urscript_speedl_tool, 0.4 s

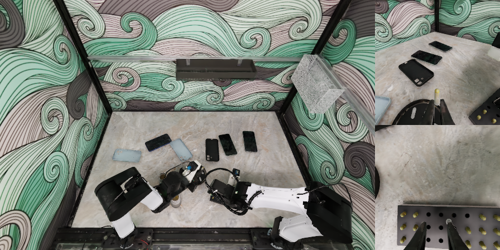R 186 861 313, 6 88 47, 95 9 -29, 27. L 62 794 392, 74 22 63, 65 1 -76, 10. Camera 908, 0 77 64, 100 0 0

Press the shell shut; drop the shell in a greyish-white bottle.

speedl(in_tool([-0.011, 0.011, 0.019, -0.10, -0.02, -0.06]), a=5) # right
rq_move(178) # right
speedl(in_tool([0.000, 0.000, 0.000, 0.00, 0.00, 0.00]), a=5) # left
rq_move(237) # left
